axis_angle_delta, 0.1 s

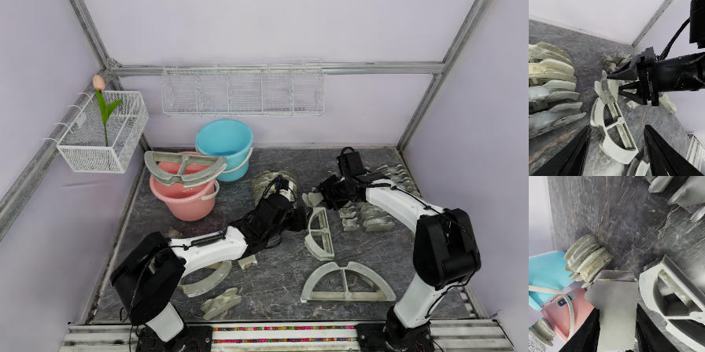R 407 -133 112, 39 45 -80, -66 -47 -59, 40. L 319 -56 164, 62 -64 -45, -40 -76 51, 65. Camera -122 62 864, 64 -1 -77, -1 -100 0

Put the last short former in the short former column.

right position: -0.9 0.8 2.3; rotation: 0.91 -0.36 -0.19 10.3; gripper: 0.0
left position: -0.5 -0.2 -0.1; rotation: -0.83 0.04 0.56 12.3; gripper: 6.5
